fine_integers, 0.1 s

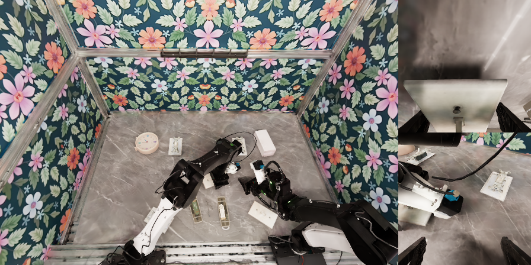R 281 -173 79, 79 37 -48, 42 -91 -1, 91. L 301 -21 20, -5 17 -98, -97 -25 0, 78. Camera -108 106 923, 61 -8 -79, -11 -99 2
28117,-17310,7857,-24673,-5411,-14508,9125,30143,-2100,2021,-23924,18539,2202,7842

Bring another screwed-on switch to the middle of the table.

28099,-17319,7832,-24669,-5406,-14515,9156,30329,-1919,2583,-24085,18359,2224,8673
